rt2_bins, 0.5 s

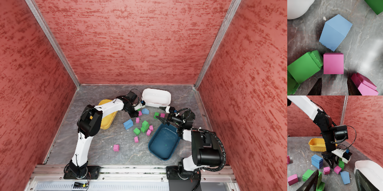R 314 -166 203, 42 91 -1, 90 -42 16, 62. L 401 -4 36, 17 -34 -92, -88 -47 1, 42. Camera -114 -64 906, 63 0 -78, 0 -100 0

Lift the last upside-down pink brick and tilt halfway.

0 128 128 128 128 128 128 90 130 124 121 128 127 128 145
